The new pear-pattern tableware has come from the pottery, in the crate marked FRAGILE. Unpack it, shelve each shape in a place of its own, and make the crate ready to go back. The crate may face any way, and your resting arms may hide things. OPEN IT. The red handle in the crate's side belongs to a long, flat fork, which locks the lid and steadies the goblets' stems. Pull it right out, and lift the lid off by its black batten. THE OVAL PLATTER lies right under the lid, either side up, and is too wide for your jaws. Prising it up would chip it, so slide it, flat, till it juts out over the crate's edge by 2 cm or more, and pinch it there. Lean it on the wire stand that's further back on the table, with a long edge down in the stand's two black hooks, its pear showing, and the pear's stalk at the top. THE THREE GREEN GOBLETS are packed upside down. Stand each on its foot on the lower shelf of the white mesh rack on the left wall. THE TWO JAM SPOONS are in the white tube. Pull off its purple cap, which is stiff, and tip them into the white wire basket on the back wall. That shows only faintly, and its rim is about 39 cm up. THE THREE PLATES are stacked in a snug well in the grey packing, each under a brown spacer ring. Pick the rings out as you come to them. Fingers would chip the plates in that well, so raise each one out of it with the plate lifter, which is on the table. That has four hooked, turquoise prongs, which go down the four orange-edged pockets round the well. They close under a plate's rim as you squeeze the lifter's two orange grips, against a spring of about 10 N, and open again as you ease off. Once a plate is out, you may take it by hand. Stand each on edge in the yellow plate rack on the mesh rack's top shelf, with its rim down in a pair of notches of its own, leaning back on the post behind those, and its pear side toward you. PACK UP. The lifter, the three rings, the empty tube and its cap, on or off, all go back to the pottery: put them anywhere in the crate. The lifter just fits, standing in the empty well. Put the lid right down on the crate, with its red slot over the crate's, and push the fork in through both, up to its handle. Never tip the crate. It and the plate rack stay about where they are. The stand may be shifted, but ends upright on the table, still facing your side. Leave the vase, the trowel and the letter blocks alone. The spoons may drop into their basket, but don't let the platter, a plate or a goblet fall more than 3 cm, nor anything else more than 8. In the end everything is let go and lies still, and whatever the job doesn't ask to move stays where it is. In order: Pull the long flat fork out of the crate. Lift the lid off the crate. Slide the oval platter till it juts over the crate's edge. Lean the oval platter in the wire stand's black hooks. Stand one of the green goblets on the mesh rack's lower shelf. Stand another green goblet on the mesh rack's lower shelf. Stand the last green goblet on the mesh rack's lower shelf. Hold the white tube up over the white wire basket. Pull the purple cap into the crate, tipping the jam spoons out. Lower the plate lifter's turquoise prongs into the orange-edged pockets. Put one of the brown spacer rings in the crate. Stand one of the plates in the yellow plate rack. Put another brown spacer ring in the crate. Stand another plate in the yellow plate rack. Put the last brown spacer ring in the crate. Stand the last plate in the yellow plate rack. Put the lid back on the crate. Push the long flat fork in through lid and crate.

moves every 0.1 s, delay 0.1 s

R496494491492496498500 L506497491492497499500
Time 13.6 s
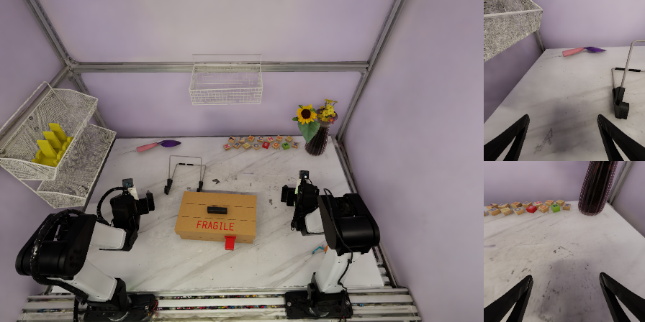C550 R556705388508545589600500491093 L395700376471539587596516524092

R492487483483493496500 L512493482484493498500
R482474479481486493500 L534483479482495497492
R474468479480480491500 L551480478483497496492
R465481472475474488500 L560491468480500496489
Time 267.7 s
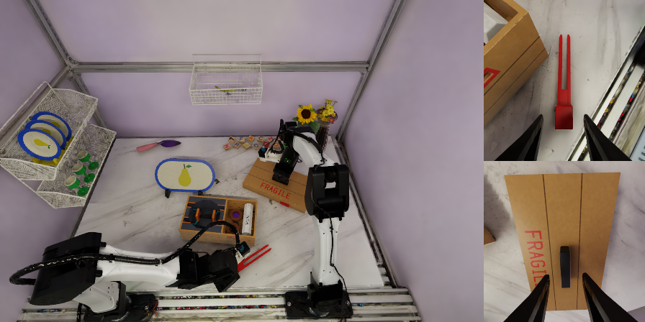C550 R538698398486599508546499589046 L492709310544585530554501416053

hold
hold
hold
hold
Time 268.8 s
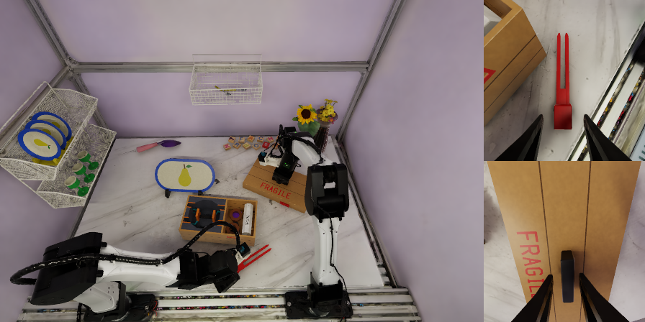C550 R538705397487599508546499589036 L492709310544585529553501415053

R501504502
R501504500
R501504498499501500470
R501504498499501500470
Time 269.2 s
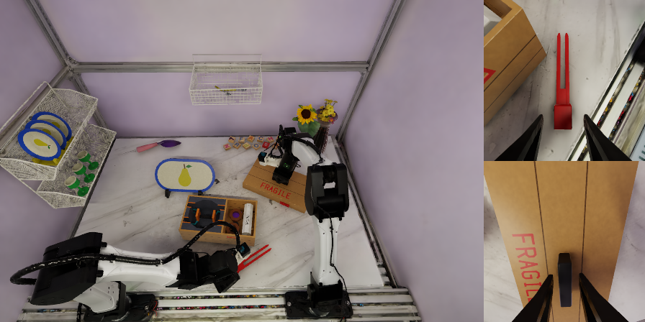C550 R538705398486599509546498589028 L492709310544585529553501415053

R501503498499500500487
R501503498499500500491
R501503498499500500491
R501503498499500500491
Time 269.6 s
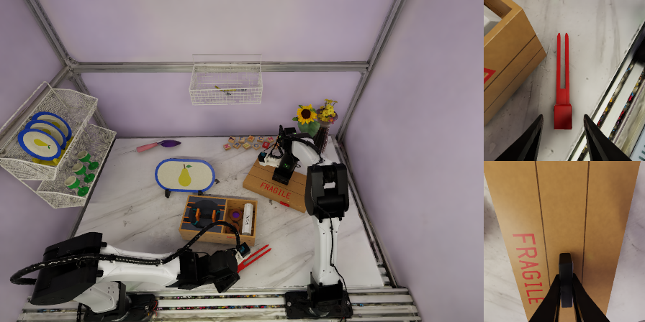C550 R538705398486599509546498589016 L492709310544585529553501415053

R501503498
R501503498
R502493494
R502482491
R501475489
R501468489
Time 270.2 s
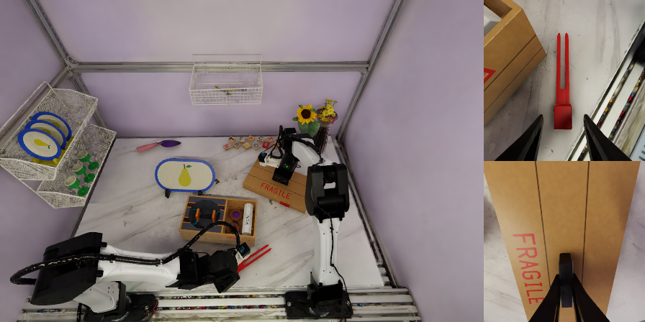C550 R538705397486599509546499589016 L492709310544585529553501415053

R501461487
R501455488500500500490
R501448493
R500443496504500500490
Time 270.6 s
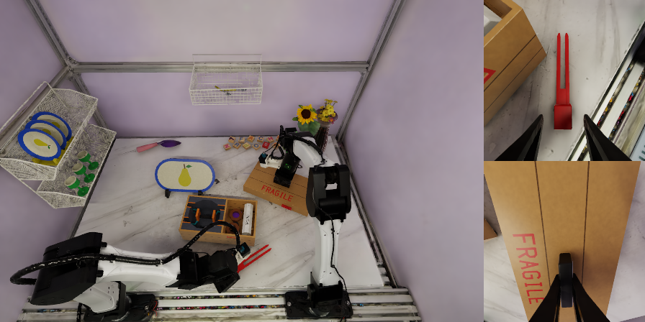C550 R538701392487599503546503589016 L492709310544585529553501415053

R500440497505500501490
R500440494504500501490
R499441496505502501490
R498443499506503501490
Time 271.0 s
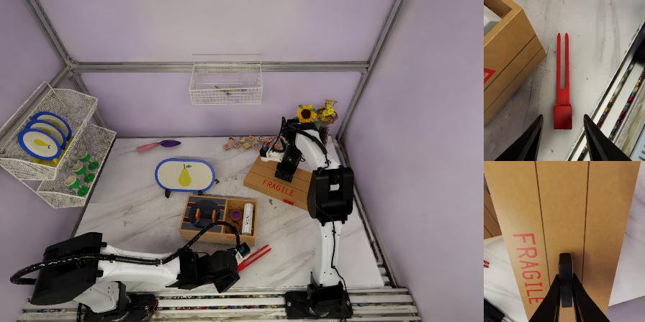C550 R538690392487599504546502589016 L492709310544585529553501415053

R479449491506501502490
R460453483505499503490
R444460472503497503490
R438463467503496504490
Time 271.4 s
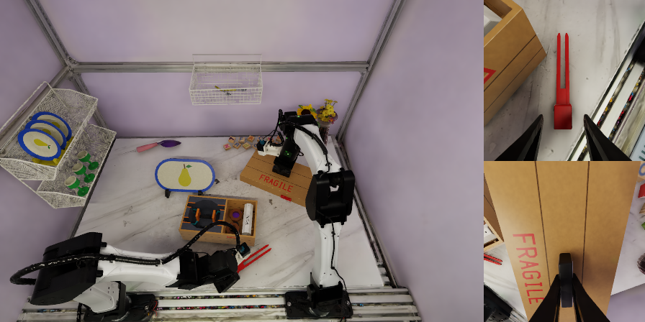C550 R532681390487599506546501589016 L492709310544585529553501415053

R442465466504496503490
R447467466504497503490
R449472465504496502490
R450476465504495501490
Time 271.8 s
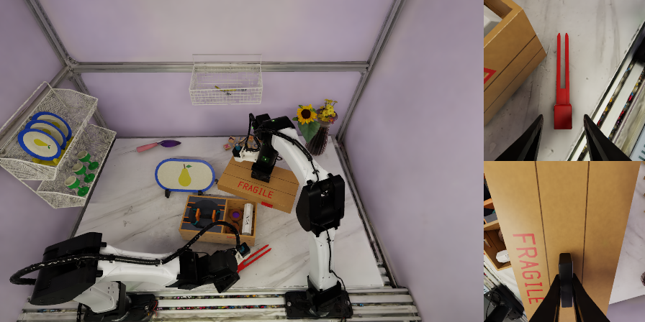C550 R512676379485599505537501593016 L492709310544585529553501415053

R449482464505493501490
R448484465506491502490
R448488465506490503490
R448489467507489504490
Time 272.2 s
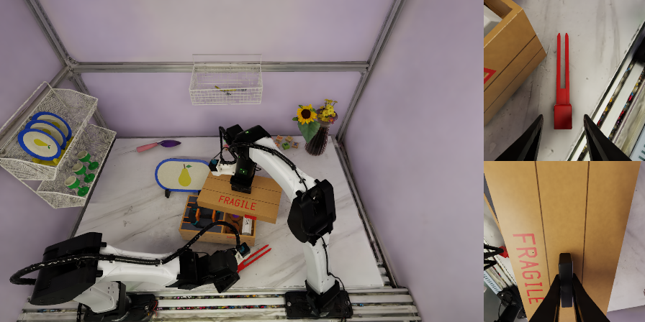C550 R494676365487599502526502597016 L492709310544585529553501415053

R452494469506489505490
R456497471506490505490
R473500483505495505490
R486502495504499505490
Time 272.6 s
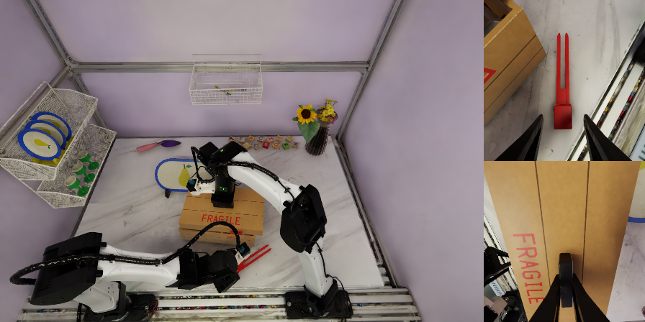C550 R480681352488599500511502599016 L492709310544585529553501415053

R496499504503502504490
R499496507503502504490
R500494505502502503490
R500493504502502503490
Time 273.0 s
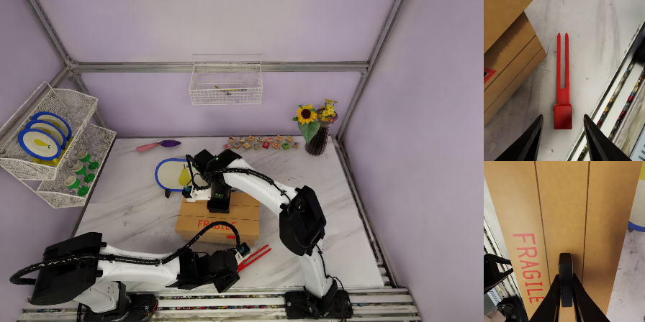C550 R477684351486599501509500600016 L492709310544585529553501415053

R500492504502502502490
R501492504501502502490
R501492504
R501492504
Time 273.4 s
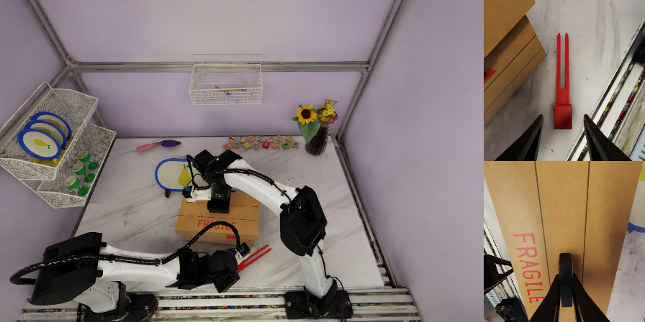C550 R477684351485599501509500600016 L492709310544585529553501415053

R500492503
R499492502
R498492501
R498492501
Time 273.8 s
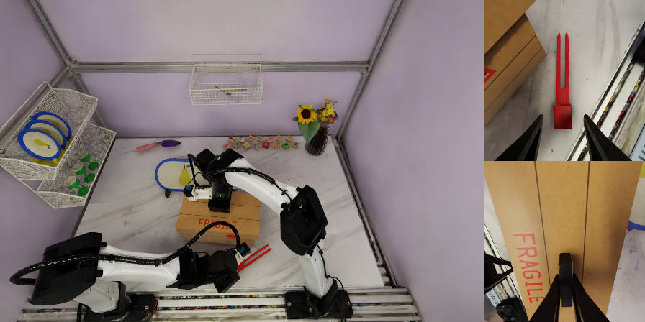C550 R478684352485599501511500599016 L492709310544585529553501415053

R498493501
R498494501
R498495501
R498496501
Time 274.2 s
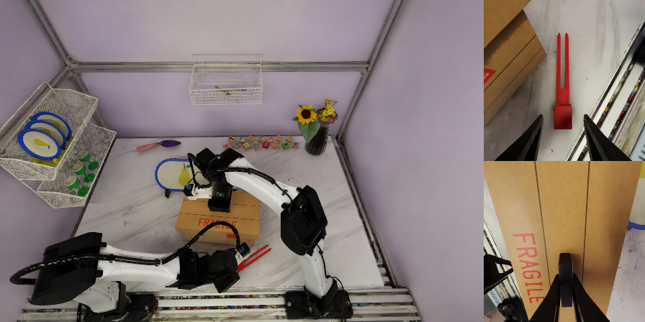C550 R478683352485599501511500599016 L492709310544585529553501415053

R498496500
R499497500
hold
hold
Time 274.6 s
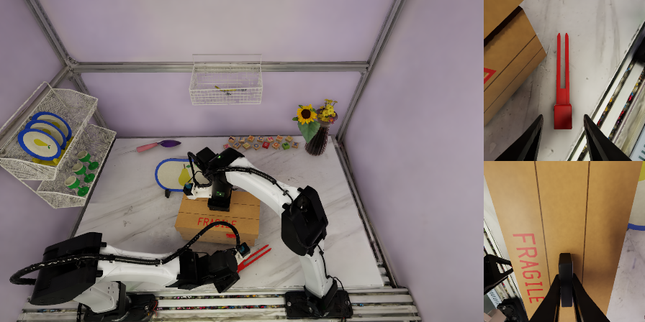C550 R478682352484599502511500599016 L492709310544585529553501415053

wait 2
R498502500
R497502500500500499490
R498502500
R499503500
R501505500
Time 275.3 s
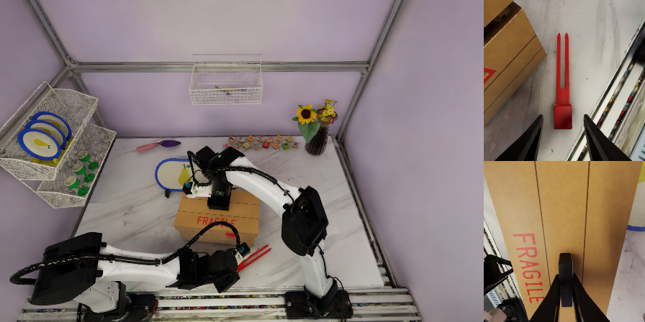C550 R477681352483599503511499599016 L492709310544585529553501415053

R501506500
R501506500
R501506500
R501506500
R501506500
R499511502
R497516503500500500490
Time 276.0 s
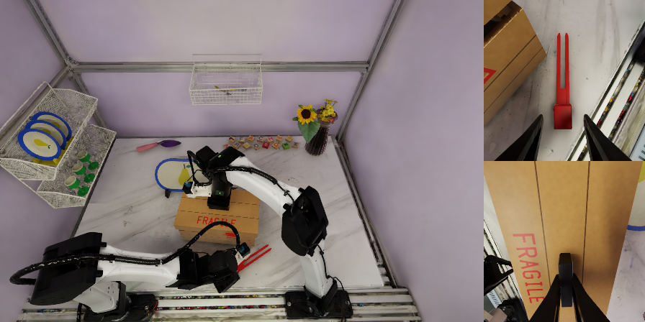C550 R477681353484599503512499599016 L492709310544585529553501415053

R497520503
R498523502
R499523501
R501523500500500499490
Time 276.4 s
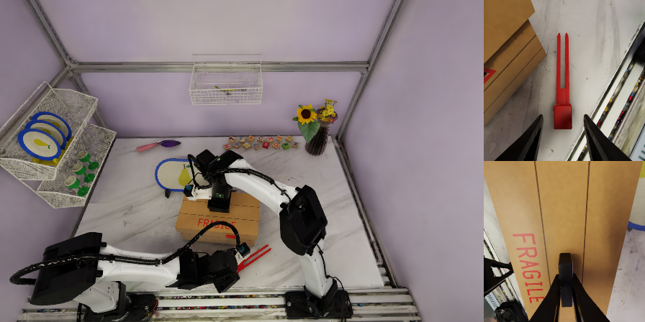C550 R477686352485599502512500599016 L492709310544585529553501415053

R501517500
R500509501
R501506500
R501506500
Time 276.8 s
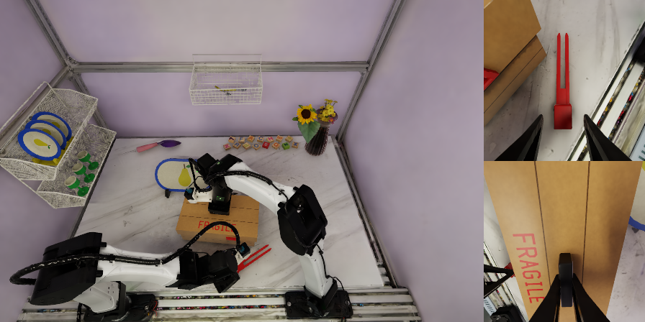C550 R477690352484599502512500599016 L492709310544585529553501415053

R501506500
R501506500
R501506500
R501504500
R501503500
R501502500
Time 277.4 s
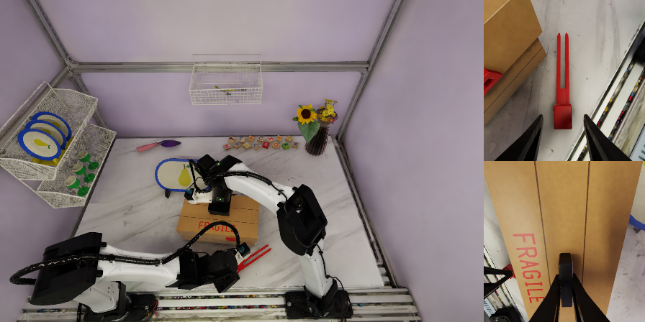C550 R477691352485599502512500599016 L492709310544585529553501415053

hold
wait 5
R501501500500500500529 L502507500501499498500
R501501500500500500529 L503513500501498496500
R498485496498496503520 L499522499501498498494
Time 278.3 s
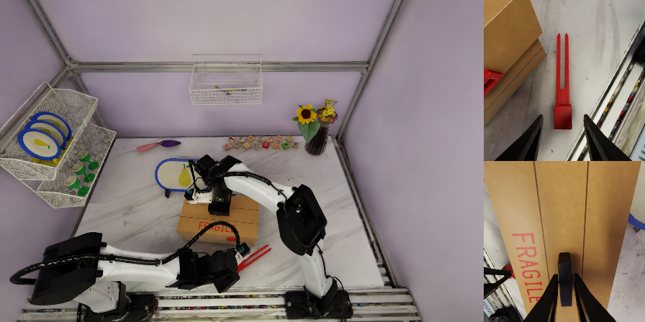C550 R478691353486599503512499599033 L492710309545585529553501415053

R493468493496492507500 L496529499500498501494
R507460490494488515500 L498523500
R524459486491484521500 L500514501
R551469478490484527505 L503505501
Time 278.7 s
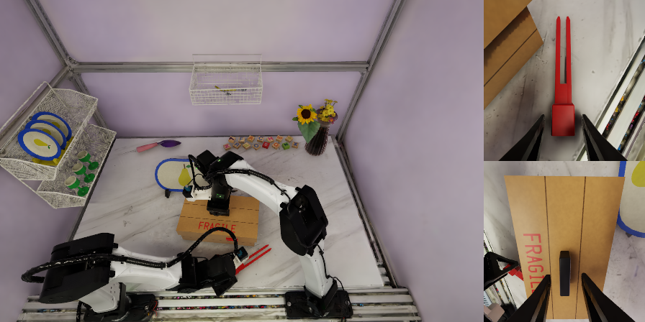C550 R478686352480598500507501600043 L490716309544585529553501415048

R560472474492485533505 L502504501
R558482466497487539506 L500505501500499500470
R549488465503488543500 L499506501500499501470
R542501465510492544506 L498506500500499501484
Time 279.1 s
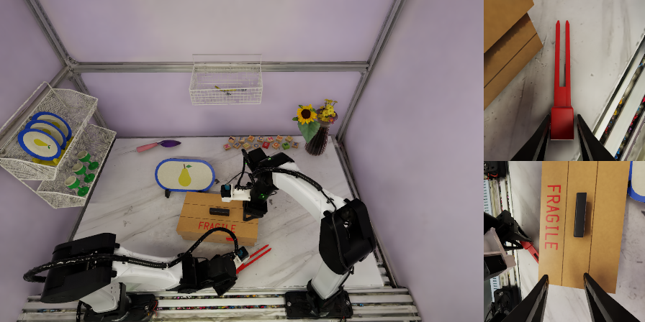C550 R503683345457590489502513599049 L492716309545584530554501416032

R538509467515496545500 L497506500499500502490
R533521468522501542506 L482496497497493506490
R530529470528505539500 L468487496495486510490
R521539463522515533500 L467473481493478510490
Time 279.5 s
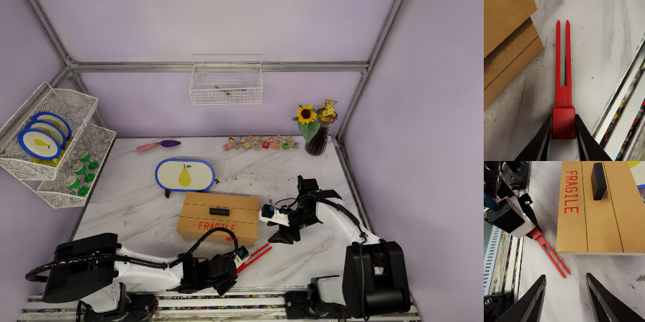C550 R522693331428570499507509599057 L491716309544584531557500418029

R507521478518511524500 L475475483495482508490
R496501494515503515500 L486482489497488504490
R493484512516497509500 L490489501499492502490
R494484511512498507500 L494490506501494501490
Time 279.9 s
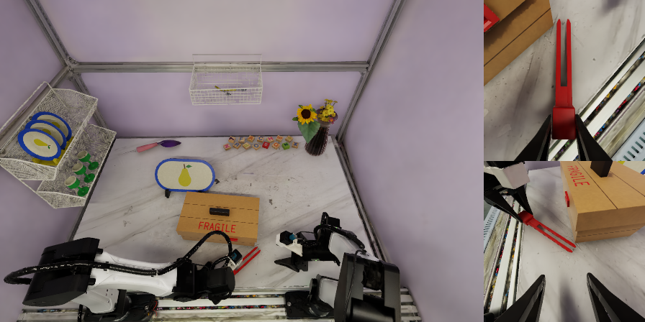C550 R528704322418555515520502598057 L484712303533589531566501425029

R495486508508499506500 L499489505501496499490
R495486506506499506500 L500488505501497498490
R496488504505499505500 L501489505501497498490
R497492502503499503500 L501490505502497498490
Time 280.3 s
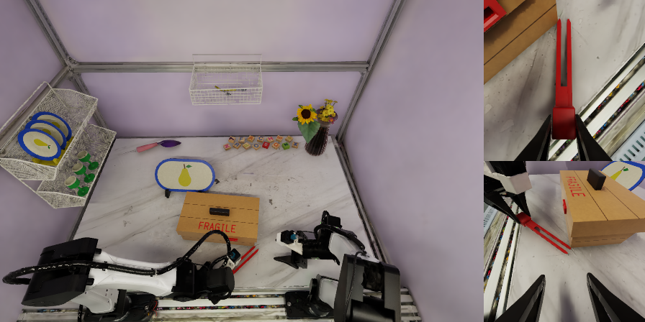C550 R527702324416551518519496598057 L483711303531590531568501426029

R498496499 L502494506502498499490
R499499498 L502496506502498499490
R499500498 L502497506502498499490
R500501498 L502497506502498498490
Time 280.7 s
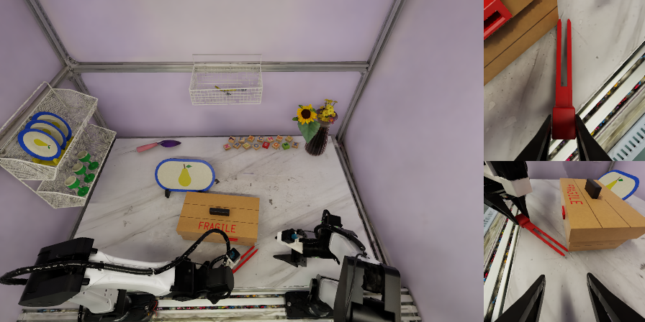C550 R526700324415549520518493598057 L483710302531590530568501427029

L502497505502498498490
L502497505502498498490
L502497505502498499490
L502497505502498499490
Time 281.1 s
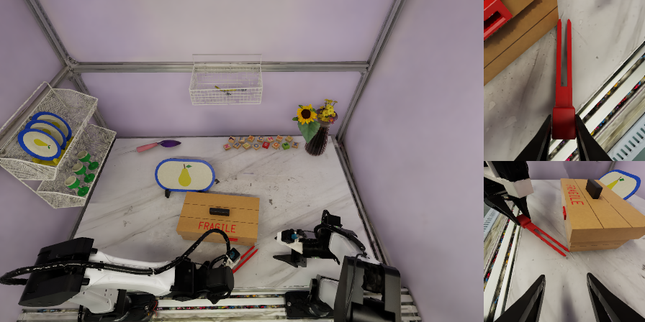C550 R526700324415549519518494598057 L483710302531590530568501427029

L502498505502498499490
L502498505
L502498505
L502498505
L501498504
L501499504
L501499504
L501499504
L500499504
L500499503
L500499503
L500499503
L500499503
L499500502
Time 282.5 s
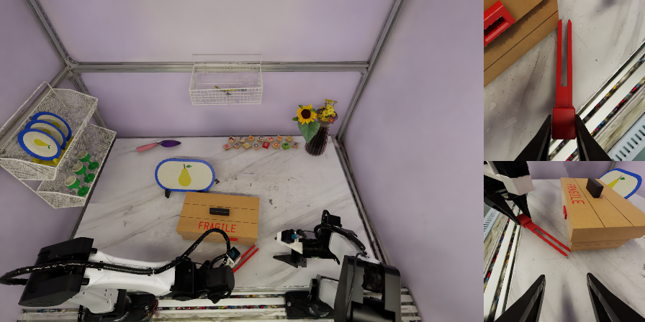C550 R526700324415549519518494598057 L484709303532590531569501427029

hold
L498501500
L498501500
L498501500
L498501500
hold
L498501500
L498501500
hold
L498501500
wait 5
L494496490500496501490
L490491480501491501490
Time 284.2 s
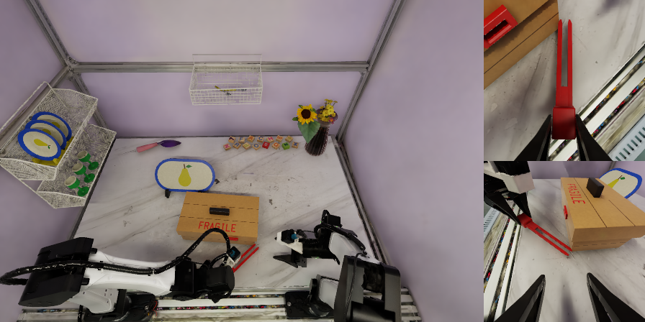C550 R526700324415549518518494598057 L484709303532589532569501428029

L489489472502485501490
L487490467502482501490
L490495462500480500490
L492499457499479500490
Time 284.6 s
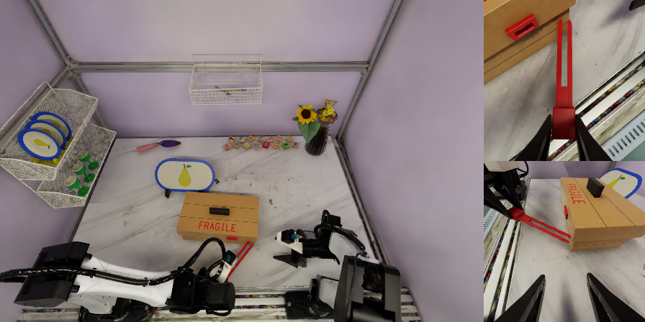C550 R526700324415549518518494598057 L482704299528585544580505441029

L492505455497479501490
L491507455496479502490
L489508458495480503490
L487510460494479505490
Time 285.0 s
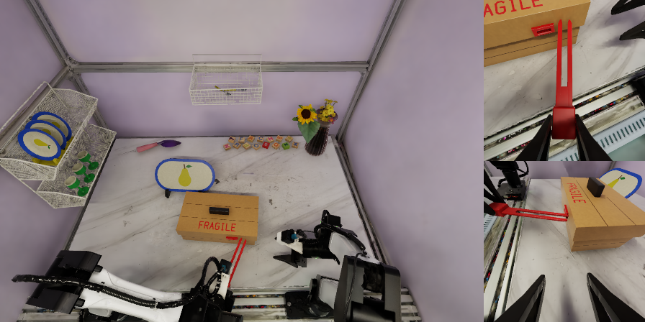C550 R526700324415549518518494598057 L485699293522579557594499465029

L489515461493483507490
L491519462492486509490
L488521472490491511490
L485522481489495512490
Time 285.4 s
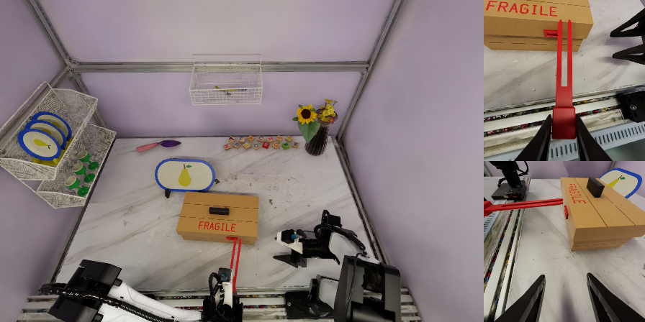C550 R526700324415549518518494598058 L490696289516574565599491486029

L479522485488499514490
L480522486488502514490
L481523484487504514490
L481523482487506514490
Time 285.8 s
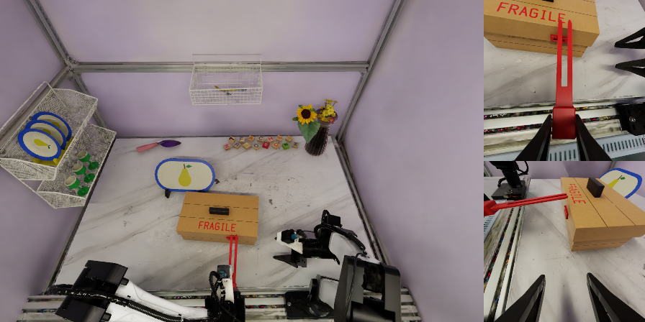C550 R526700324415549518518494598058 L490696292512573567599489495029

L481523478487507514490
L482524475486507514490
L483523473486508514490
L483522472486508514490
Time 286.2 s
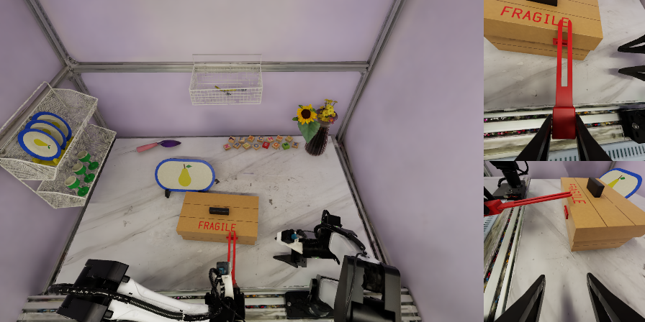C550 R526700324415549518518494598058 L490696294510573568599489496029

L483522472486508513490
L483522472486508513490
L484522474486507513490
L487519475486505510490
L490516478486503508490
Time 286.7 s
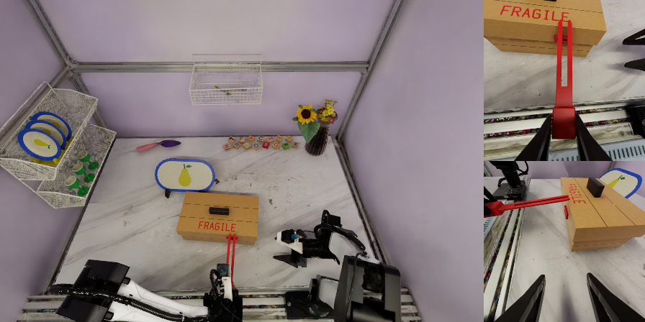C550 R526700324415549518518494598058 L488697292509574567600495492029

L491514482488501506490
L493511486489499504490
L495509489491499503490
L497507492493499502490
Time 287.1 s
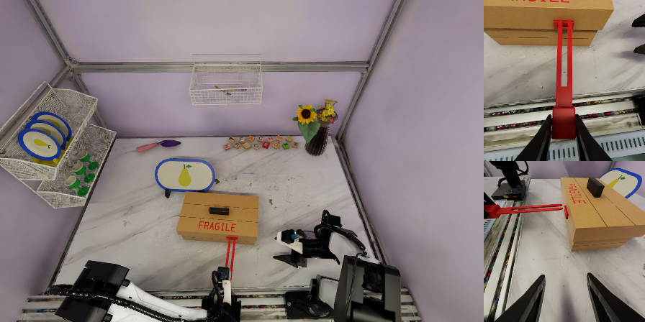C550 R526700324415549518518494598058 L486700289507579561599500490029

L498504495496499501490
L499503497
hold
hold
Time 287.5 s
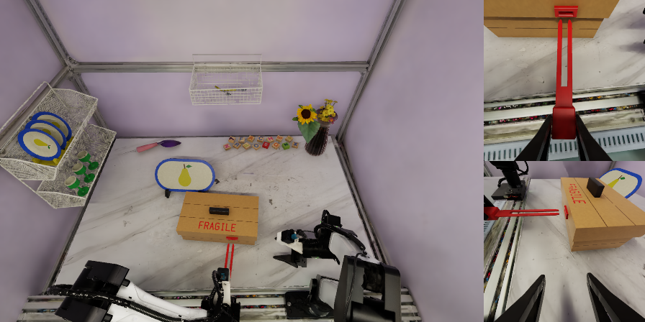C550 R526700324415549518518494598058 L485701287505582557599501490029

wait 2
L502500503
L502499505
L503499507
L503499509501500499490
L504499510
L504499511
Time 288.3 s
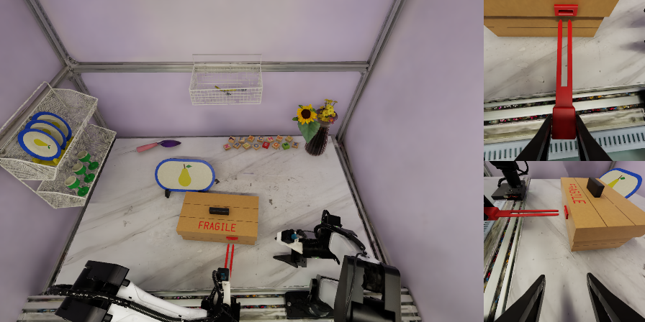C550 R526700324415549518518494598058 L485701288505582557599501490029

L506498512
L506497511501500497490
L507497512501500496490
L508497512501500496490
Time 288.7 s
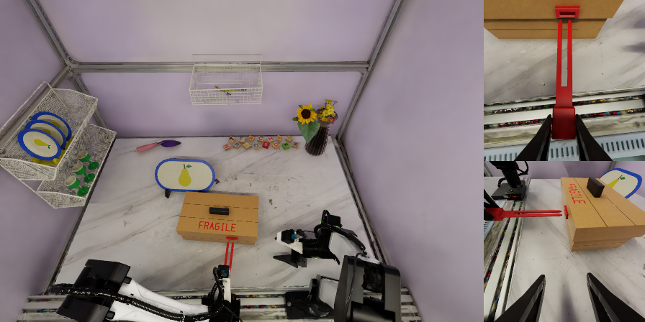C550 R526700324415549518518494598058 L485702290504582557599503490029

L508495514501499496490
L507494516501499496490
L506494513501499496490
L506494510501500496490
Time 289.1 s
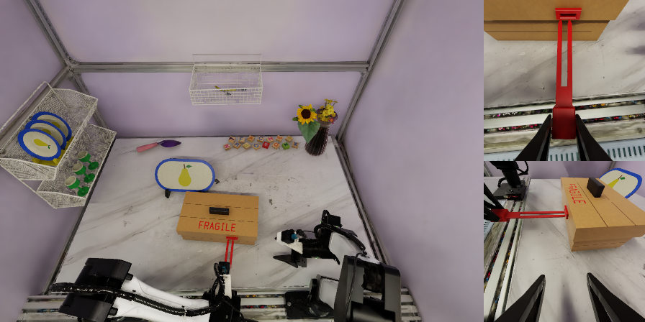C550 R526700324415549518518494598058 L485703292503582557600503491029

L506493507501500496490
L506494507502500496490
L507494507502500496490
L507494507502500496490
L506494507502500496490
L506494507502500497490
